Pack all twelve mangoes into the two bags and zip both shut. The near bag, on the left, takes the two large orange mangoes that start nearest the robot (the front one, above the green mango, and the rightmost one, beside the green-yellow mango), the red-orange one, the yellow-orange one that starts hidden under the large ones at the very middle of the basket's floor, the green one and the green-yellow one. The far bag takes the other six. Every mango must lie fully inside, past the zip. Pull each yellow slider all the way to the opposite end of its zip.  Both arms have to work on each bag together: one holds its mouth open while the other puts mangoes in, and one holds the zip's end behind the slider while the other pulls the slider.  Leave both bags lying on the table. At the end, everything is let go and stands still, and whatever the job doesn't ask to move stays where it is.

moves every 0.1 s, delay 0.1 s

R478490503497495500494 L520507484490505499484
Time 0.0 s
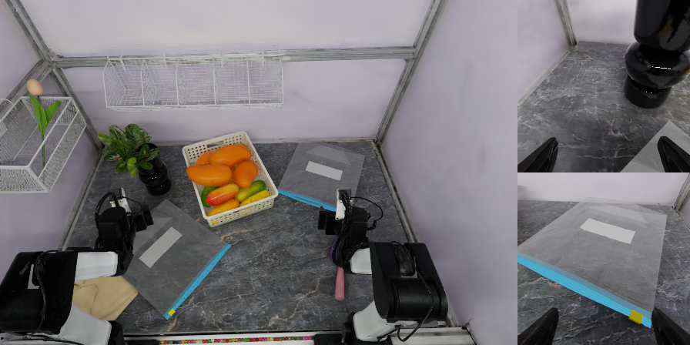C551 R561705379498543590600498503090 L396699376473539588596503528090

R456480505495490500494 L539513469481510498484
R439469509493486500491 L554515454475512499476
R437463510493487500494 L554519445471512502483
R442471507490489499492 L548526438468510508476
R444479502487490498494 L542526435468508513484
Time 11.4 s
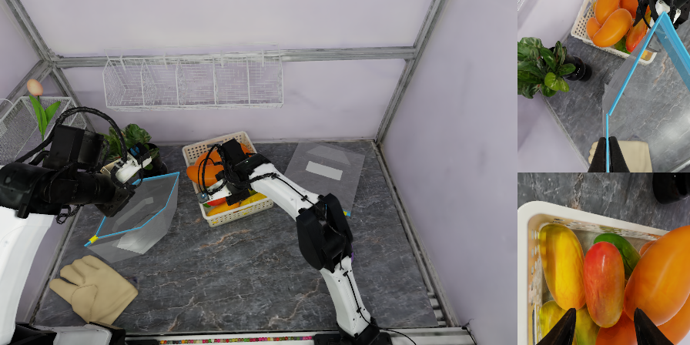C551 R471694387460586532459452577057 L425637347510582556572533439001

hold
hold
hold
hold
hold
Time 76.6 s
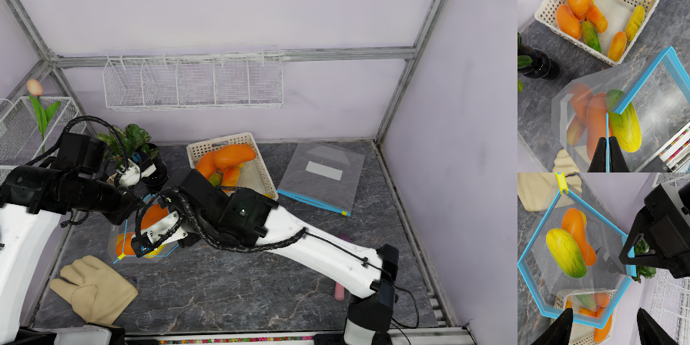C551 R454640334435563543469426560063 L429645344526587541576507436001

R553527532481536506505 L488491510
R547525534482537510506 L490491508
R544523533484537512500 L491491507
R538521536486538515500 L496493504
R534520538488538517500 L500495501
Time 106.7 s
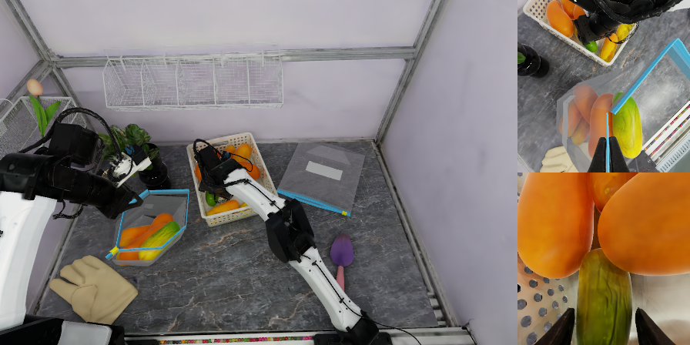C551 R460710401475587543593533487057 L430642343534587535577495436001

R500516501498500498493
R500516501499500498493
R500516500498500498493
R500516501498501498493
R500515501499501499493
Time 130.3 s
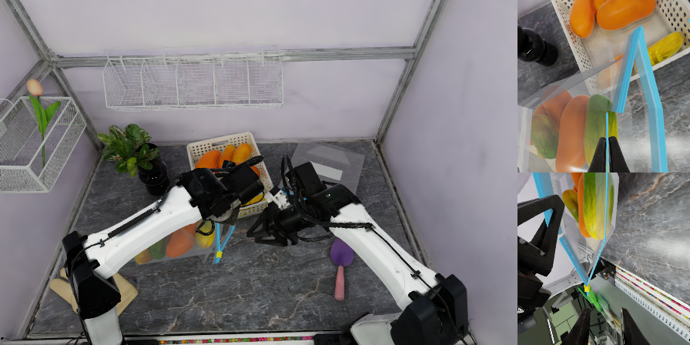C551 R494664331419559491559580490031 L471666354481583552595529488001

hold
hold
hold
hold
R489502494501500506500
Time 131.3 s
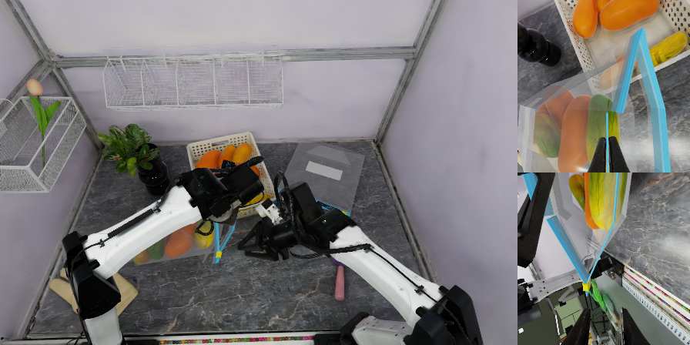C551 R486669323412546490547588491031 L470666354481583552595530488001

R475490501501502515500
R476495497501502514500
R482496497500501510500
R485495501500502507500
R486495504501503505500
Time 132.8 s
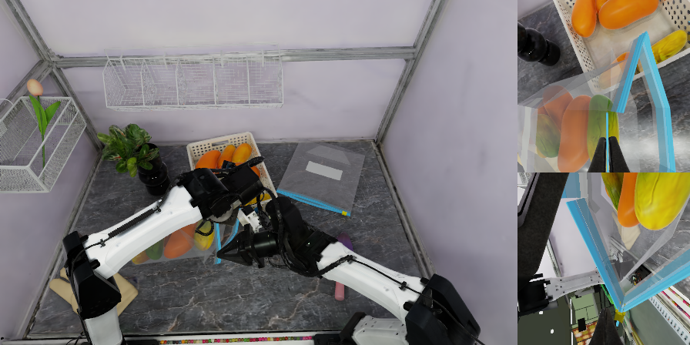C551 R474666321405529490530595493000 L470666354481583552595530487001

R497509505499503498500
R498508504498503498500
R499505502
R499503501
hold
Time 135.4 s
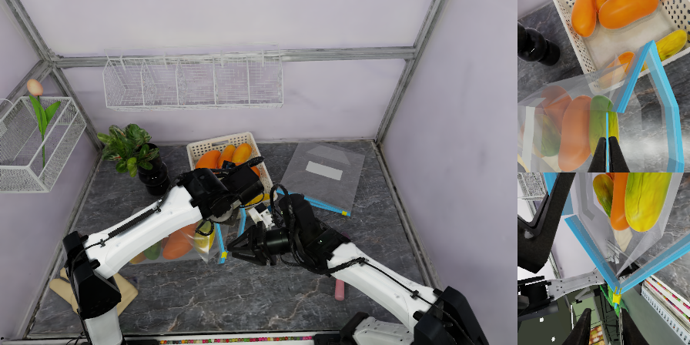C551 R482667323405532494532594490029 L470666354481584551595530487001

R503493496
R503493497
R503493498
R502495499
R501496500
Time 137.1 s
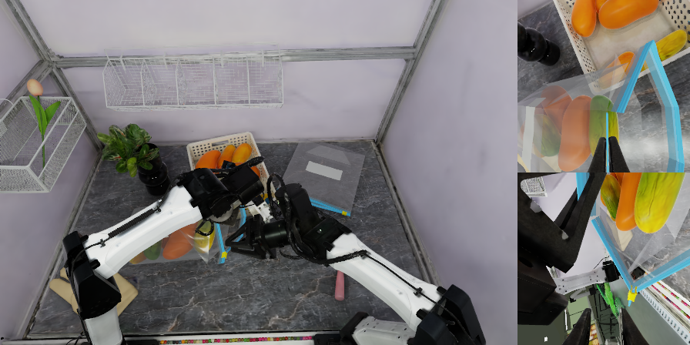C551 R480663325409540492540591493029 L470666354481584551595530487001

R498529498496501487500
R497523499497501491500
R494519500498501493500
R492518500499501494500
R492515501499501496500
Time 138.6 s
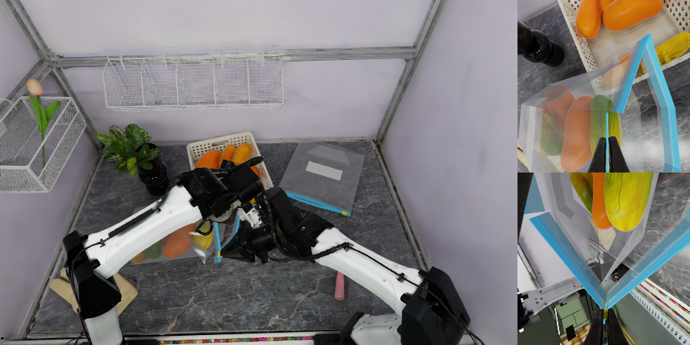C551 R476670323413548490549587491007 L469666354478582553594532489001

R501508502 L504501497
R502507502 L504501497
R502506501 L504501498
R502506501 L504501498
R502505501 L504500498
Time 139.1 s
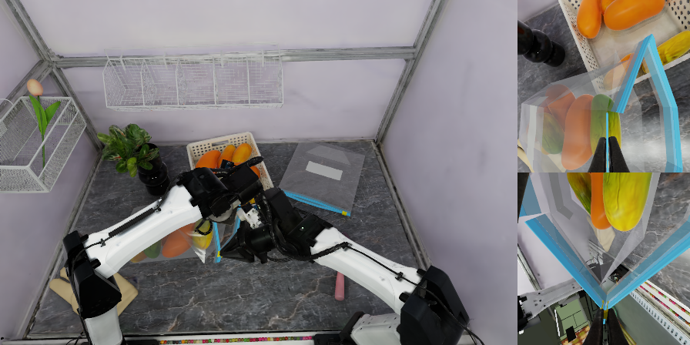C551 R476671323413549490550586491007 L469666354478582552594532488001

R501504500 L504500498
R501504500 L504500498
R501504501 L504500498
R501503501 L504500499
R501503501 L504500499
R501503501 L504500499
R501503501 L504500499
R501503501 L504500499
R501502501 L503500499
R501502501 L503500499
R501502501 L503500499
R501502501 L503499499
R501502501 L503499500
R501502502 L503499500
R501502502 L503499500501500498514
R501501502 L503499500501500498514
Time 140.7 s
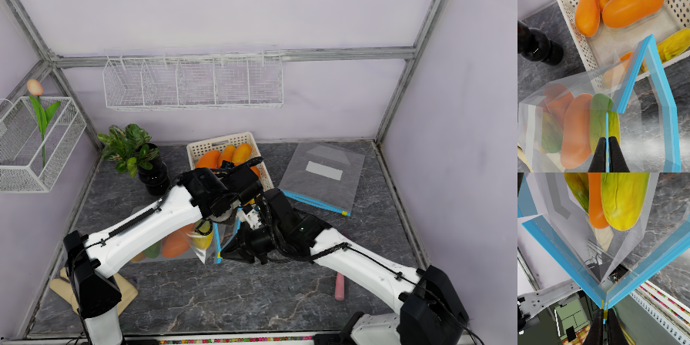C551 R476672323414550490550586491007 L470667354480584551594531488006

L501498501501500500509
R503498501 L489496504503499505500
R503497501 L487496505503498505500
R502497501 L488496505502498505500
R502497501 L491487499502499505500
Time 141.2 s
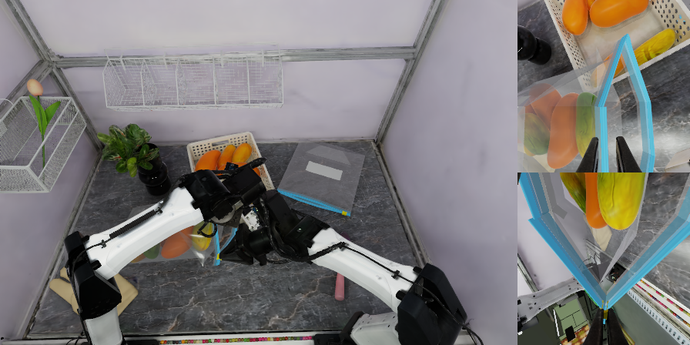C551 R475673323414551489551585491007 L473667352485585550596526486014

R502497501 L495477493502499505500
R502497501 L498468482502499504500
R502497500 L500469473502499506500
R495495502501500502494 L500477467504506510500
R489494504501499503494 L500481466508513513500
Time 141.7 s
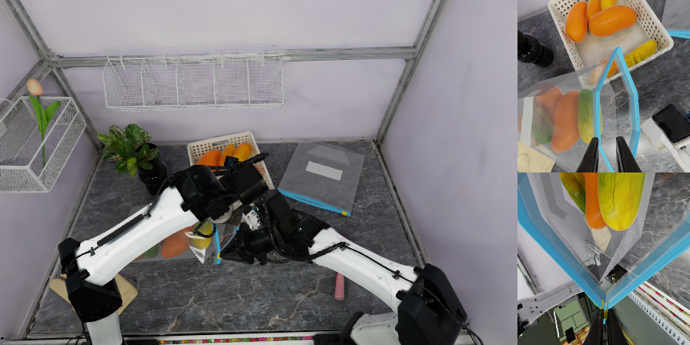C551 R476673323414551490551585490007 L477654345490583555596522484014

R483492507501499505494 L499480468514520514508
R477491509502498506494 L498472471520525513508
R473489510502498507494 L498466476526528511509
R472486509502498507494 L501466481530528510505
R471484508503497508494 L502472484532526512508
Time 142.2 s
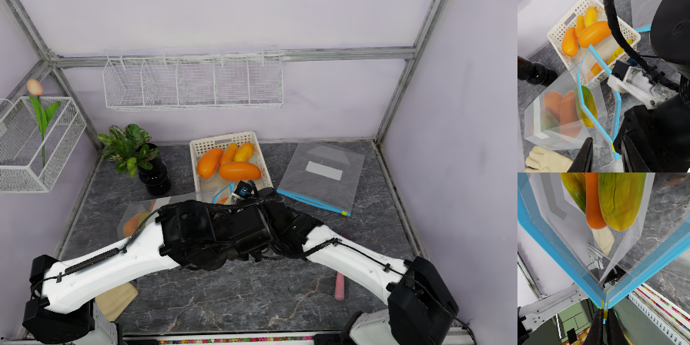C551 R471673326413549491549586489007 L479647329504570571583537459026

R471483507503497508494 L504476486534524513506
R470482507504496509494 L502482487536521514510
R470481507504496510494 L498484487538518514507
R470481506504496510494 L490490489540514514500
R470480505504495510494 L484494490542510513500
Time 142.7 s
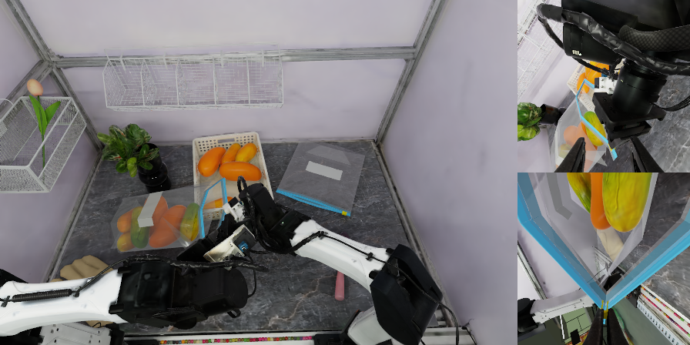C551 R464672330411545492545588489007 L479647319523541588559566454038

R475481502504495509494 L472508494541504513500
R481483499503495507494 L464516496539499513500
R486485495503495506494 L458522501531494510500
R488485494503494506494 L451531503526491510500
R488486495503494506494 L445538504520490509500
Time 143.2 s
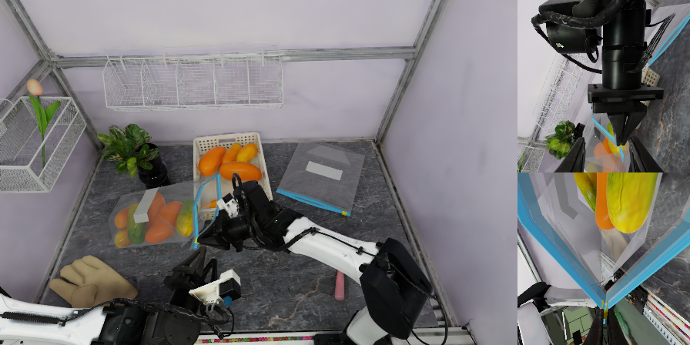C551 R461671332410543493543590489007 L470657317527510596542588479038

R488486494503494506494 L439542506516490508500
R490487495503495505494 L445531506512491505500
R493490494502496504494 L454519505508492502500
R496493494501496503494 L467506504505494499500
R498497495500497502494 L479496502503496497500
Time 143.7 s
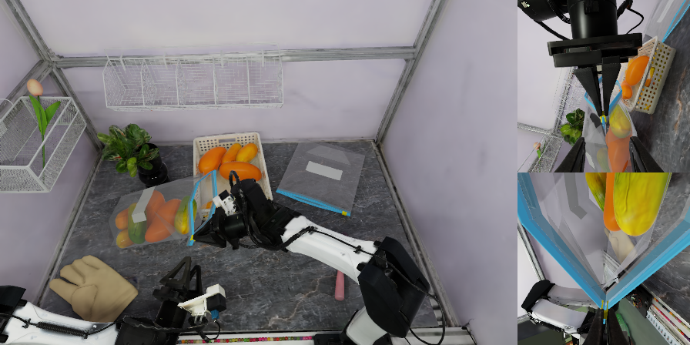C551 R458668333408539493540592493007 L457670318520500598532595494038

R499499496 L492488501501498495500
R500500497 L496493500501499497500
R500501497 L497498500
R500501498
R500501499
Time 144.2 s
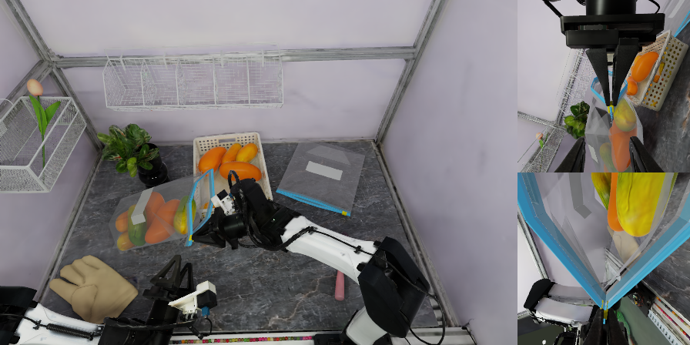C551 R458667332408538492538592493007 L455667318518498598538593495038

R500502499
R500502499
R501502499 L501502500
L501502500
L501502500
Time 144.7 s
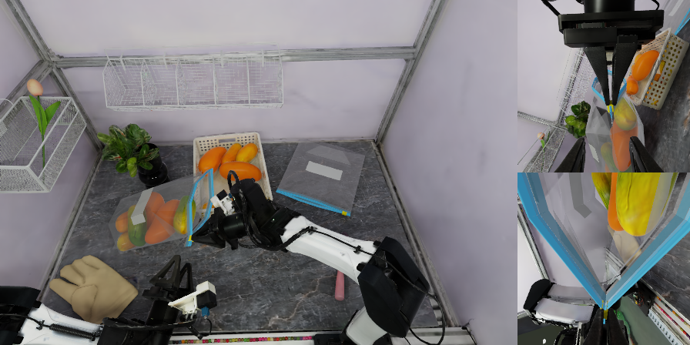C551 R458667332408538491538592493007 L454667318518498598537593496038

R501502500
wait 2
L501502506
L500504513
L501504517
L504504518
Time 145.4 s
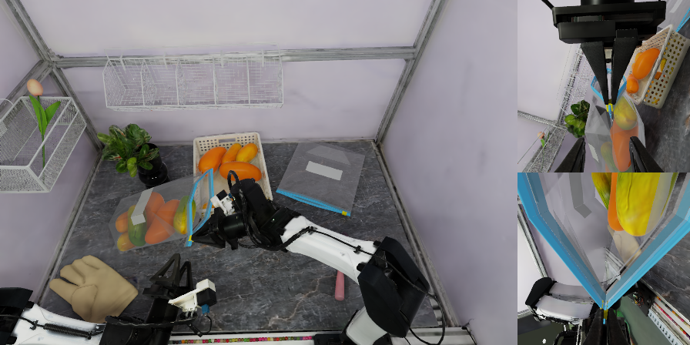C551 R458667332408538491538592494007 L453667321515497599538592497038

L509505511500503502500
L510502510499504501500
L510498509499503499500
L508495511500502498500
L508493510500502497500
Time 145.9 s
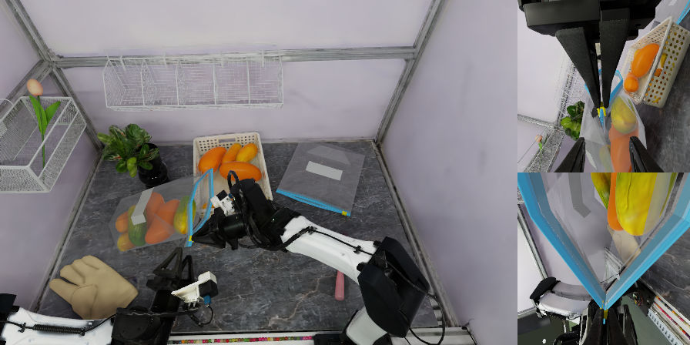C551 R458667332408538491539592493007 L453670325516499599533594495038

L508492510500502496500
L508491510500502496500
L507491508500502496500
L506492506500501496462
L505491504501501496462
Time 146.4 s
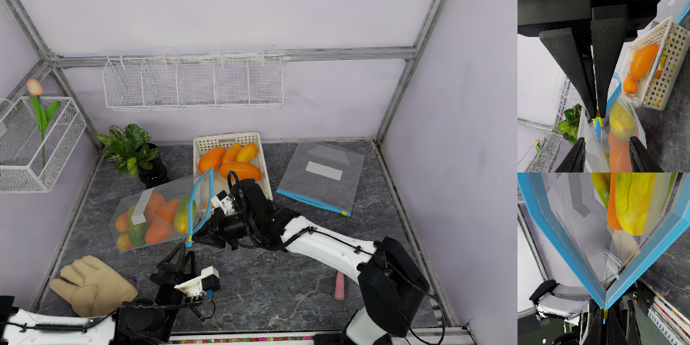C551 R458668332408538491539592493007 L455671328518500598533594494017

L504490503501500495484
R499497500 L504492502
R499498500 L504491502
R499498500 L504492502
L504493501
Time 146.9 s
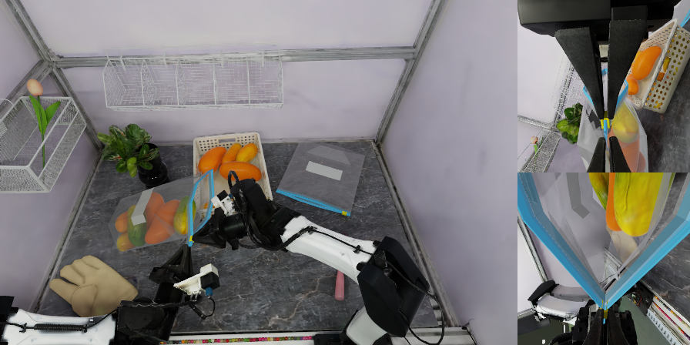C551 R458668332408538491539592494007 L454670328516499599537593495002

L505494500
L504495500
R499500498 L504495500
R499500498 L504495499
R499501498 L504496499
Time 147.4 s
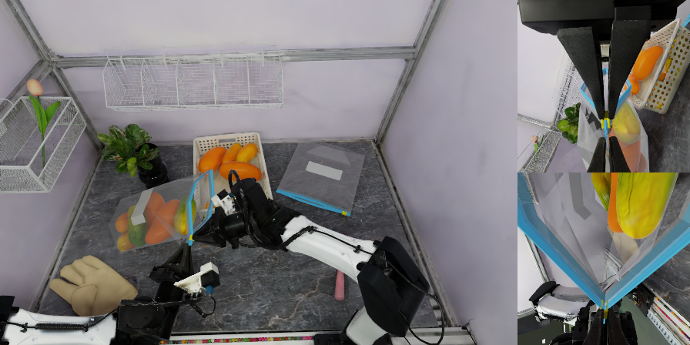C551 R458667333408537492538592494007 L454669329515499599537593496002

R499500498 L504496499
R499501498 L504497499
R499501498 L505497499
R500501498 L505497499
R500501498 L504497499
R500501498 L504496499
R499501497 L504497499
R499501497 L504498499
R499501497 L504498499
R499501497 L504498499
R499501497 L504498499
R499501497 L504499499
R500501497 L504499499
R500501497 L504498499
R499501497 L503498499
R499502497 L503498499
R499502497 L504499499
R499502497 L504499499
R500502499 L504499499
R500502501 L504499499
R500501503 L504499499
R500501506 L503499499
R501502508 L503499499
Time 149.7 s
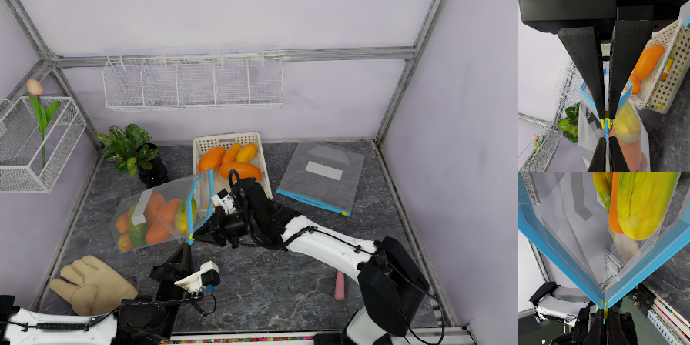C551 R458667333408537492538592494006 L454669329515498599537593496002

R501503511 L503501499500503501499
R501503513 L503502499500503501499
R501504515 L503502498500503502499
R501505513 L504503498500503502499
R502505515 L504504498500503502499
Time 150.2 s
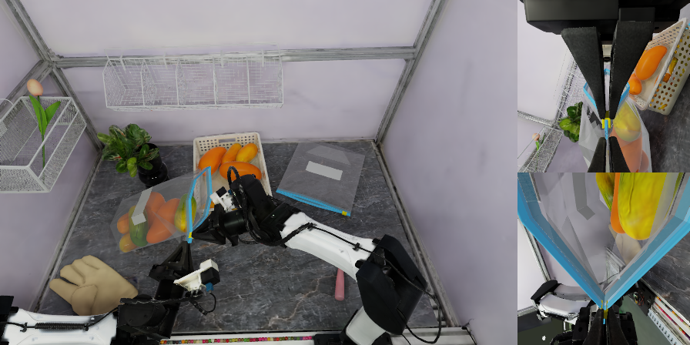C551 R458666334408537489538593495006 L454668330514498599539592497001

R503505518 L504504498500503502499
R503505519 L504504498500503502499
R503505518500503498494 L504504498500503502499
R502505517501503498494 L504504498500503502500
R502505516501504498494 L503504498500503502500
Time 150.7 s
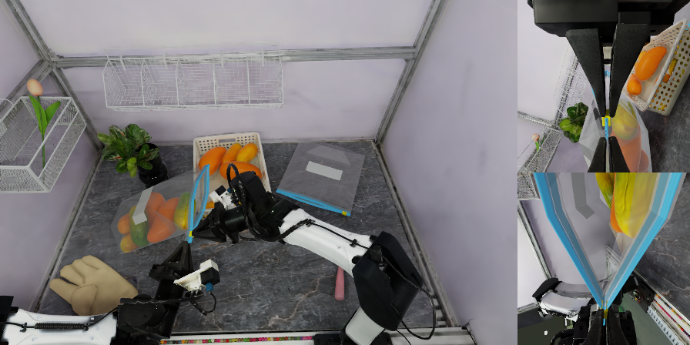C551 R458666334408537487538592494006 L454668329515498599539592496001

R502505516501504498494 L503504498499502502500
R502505516501504499494 L503504498499502502500
R501504517502504499494 L502504499
R501502515502504499494 L502502499
R500501513502504499494
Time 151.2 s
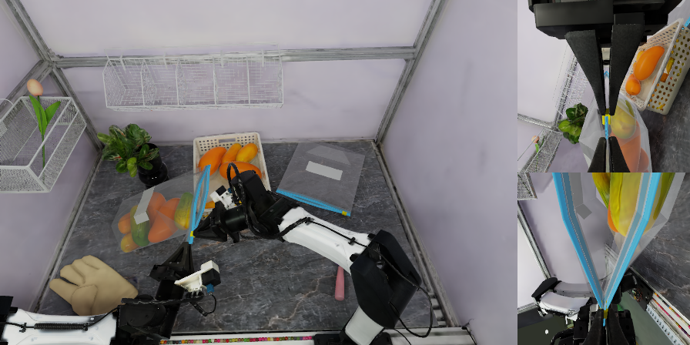C551 R458667335408538485539592493006 L455669329515499599537593496001

R500500512503505500494
R500500512503505500494
R500500511503504500494
R500500511503504500494
R499500511503504500494
R499500510503504500494
R499500510503504500494
R499499510503504500494
R499499510503504500494
R499499510503504500494
R499499510503504500494
R499499510503504500494
R499499510503504500494
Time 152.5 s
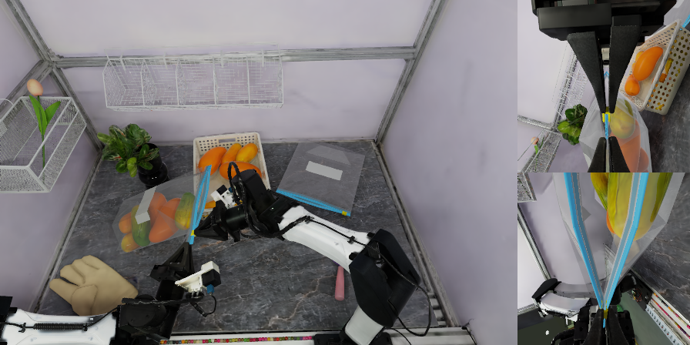C551 R459667336409538486539592493006 L455669329516499599536593495001

R499499515503504500494
R500499520503504500494
R501499527503504500494
R502498531504504500494
R502497536504504500494
R503497539504504500494
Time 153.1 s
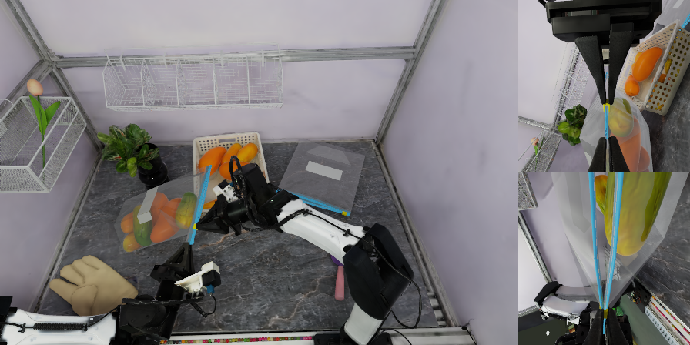C551 R460668343409538486539592492006 L455669329517499599536593495001

R503496543505503500494
R504496546505503501494
R504495548505503501494
R505494550505503501494
R503494537505502500494 L498500500
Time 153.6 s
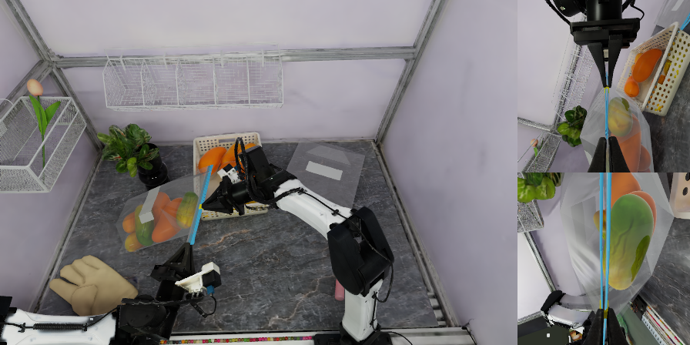C551 R461668359408538487539592492006 L455669329518499598536593495001

R503493537505502500494 L498500500
R504492539505502500494 L498500500
R502493530504502500494 L497500501
R504494532503502500494 L497501501
R504494533503502500494 L497500501
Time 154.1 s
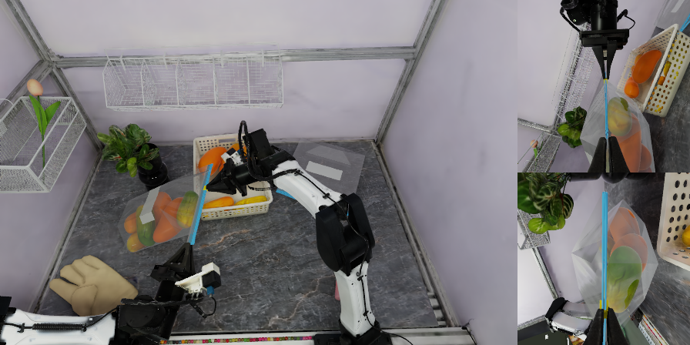C551 R463668373408538488539592493006 L456668329519498598536593495001

R502494527503501500494 L496501501
R503495527 L496501501
R503495524 L496501501
R502495520 L496501502
R502495518 L496501502
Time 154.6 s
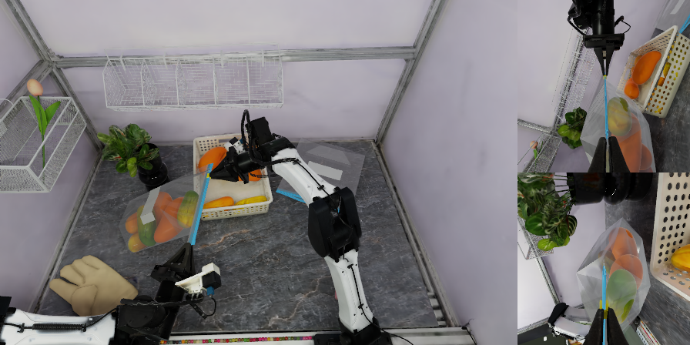C551 R464668384408538489539592494006 L456668329519498598536593495001

R502495516 L496500502
R502495515 L496500502
R502495511 L495500502
R502495509 L496500501
R502495509 L496500501
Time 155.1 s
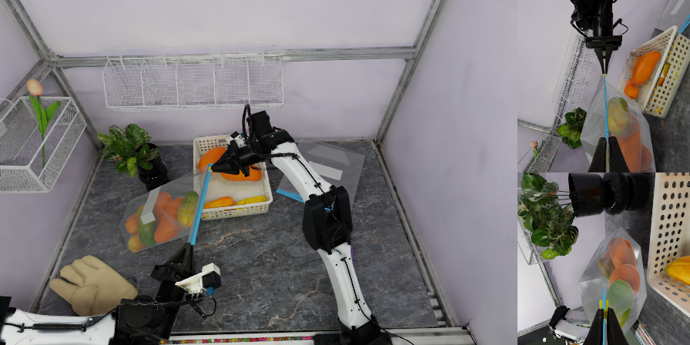C551 R464668389408539489539592495006 L456668329519498598536593494001

R503496510 L496501502
R503496508 L496500501
R503496508 L496500501
R503496508 L496500501
R503496507 L496500501
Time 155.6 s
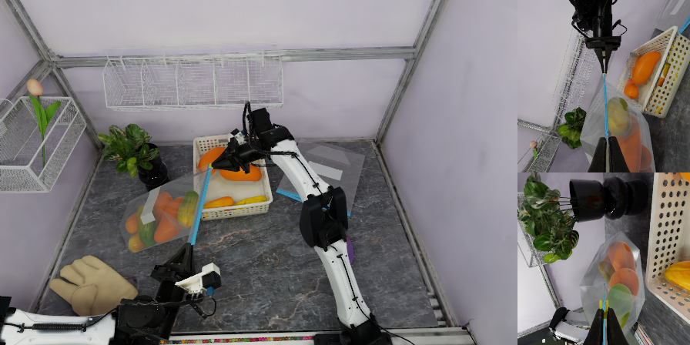C551 R464668392408539490540592495006 L456668329519498598537593494001

R503496505 L496500501
R504496505 L497500501
R504496505 L497500501
R504496505 L497501501
R504496505 L497500501
R504496505 L497500501
R504496505 L497500501
R504497504 L498501501
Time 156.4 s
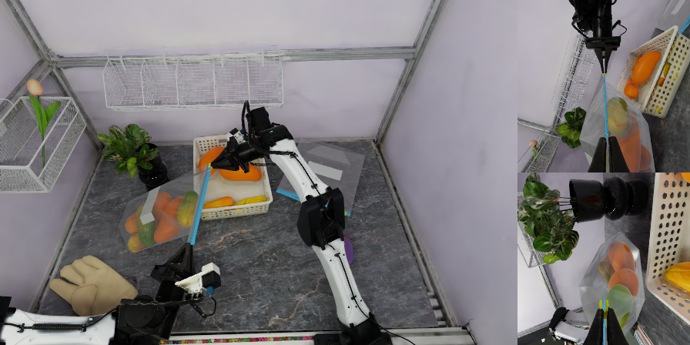C551 R463668392409539489540592495006 L456668329519498598537593494001

R504497504 L498501501
R504497504 L498501501
R503497504 L497500501
R503497504 L498500501
R503497504
R503497503
R503497503
R503498503
R502498503
R502498502
R502498502
R502499502 L499502500
R502499502 L499502500
R502499502
R502498502
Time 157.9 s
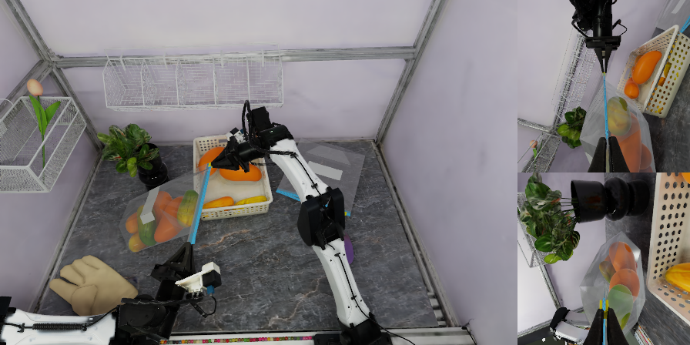C551 R463667392408538489539592495006 L456668329518498598537593495001

R502498502
R502499502
R502498502
R502499502 L499501499500500500519
R502499502 L499501499500500500519
L499501499500500500514
R493502488499497499494
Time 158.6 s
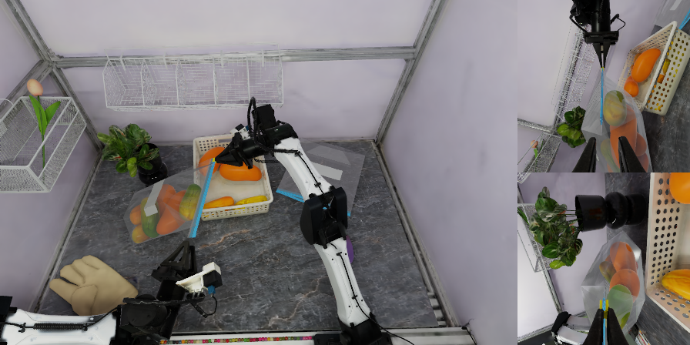C551 R469666399407537496538592494006 L456669329518499598535594494019

R485502480499494499494 L499498499
R487503481499495499494 L499498499
R490502484499496499494 L497497488
R495500488498497499494 L495496477
R499493494 L494481477
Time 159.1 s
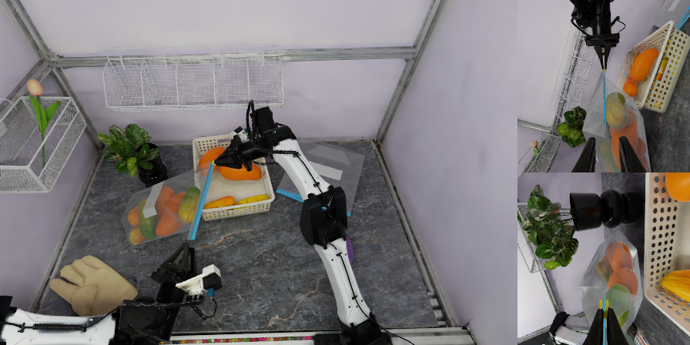C551 R465669395408539492540592494006 L456669325521499598535593493020

R502492497 L491467485501497499500
R501494498 L491455495501495500500
R501497499 L496450500500496502500
R500497499 L500457501500498505500
R501498489499504501494 L501461501500499507500
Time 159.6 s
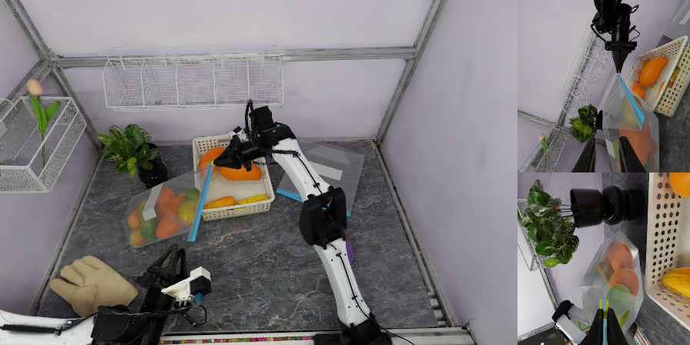C551 R465668394408539492540592495006 L453652321518497598543590495020

R501500479498508502494 L502464500500499508500
R500499475498511502494 L502464500500500506500
R493488476504514504494 L501474500500500504500
R490488477507517504494 L501488500500500504500
R492494487506515503494 L501497500500500504500
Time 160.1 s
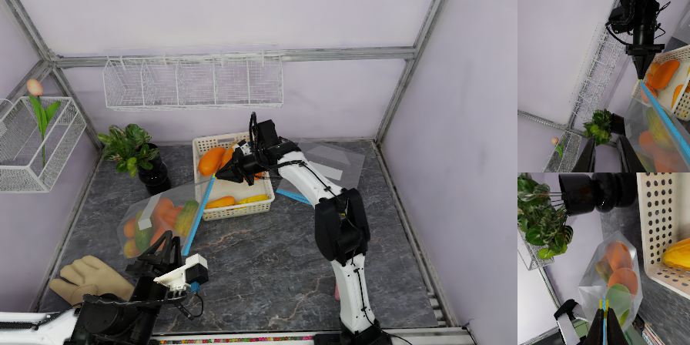C551 R467669379409541499540590485006 L454642322517498598539592495020

R493498487505517503494 L501497500
R494502487505519503494 L501495500
R498508491503517501494 L501495500
R497507489504517502494 L501494500
R497508488505517504494 L501495500
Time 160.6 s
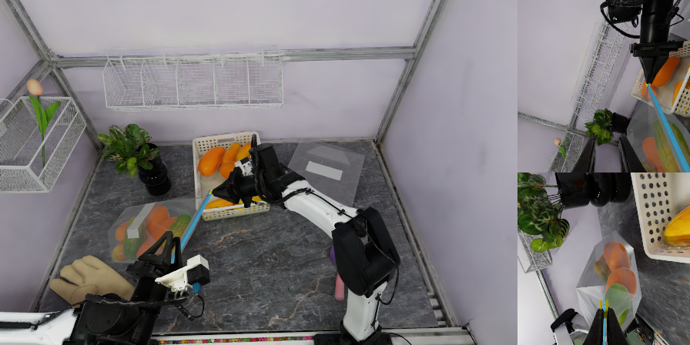C551 R466669368409540513537591482006 L454641322517498598537593495020

R501511491504515503494 L501497500
R501513490504515503494
R500513489505516504494
R501512492504514504494
R501515491505513504494
